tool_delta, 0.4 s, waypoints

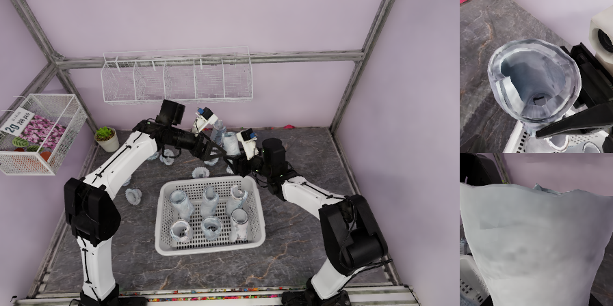R 4 663 542, -74 30 61, 67 22 71, 55. L -48 617 534, 85 51 13, 39 -45 -80, 89. Camera 876, -1 77 64, 100 1 0

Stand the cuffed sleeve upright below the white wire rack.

R500500500500500501459 L510489506513500490501
